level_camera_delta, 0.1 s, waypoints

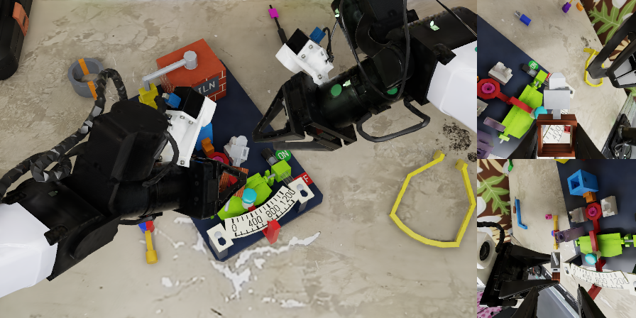R 53 521 301, -72 70 -6, 68 72 16, 41. L -1 565 266, 71 58 39, 70 -57 -44, 35. Camera 709, 2 89 46, 100 -2 0

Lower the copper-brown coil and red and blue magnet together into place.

R499503501499500499501 L499500499498500500465
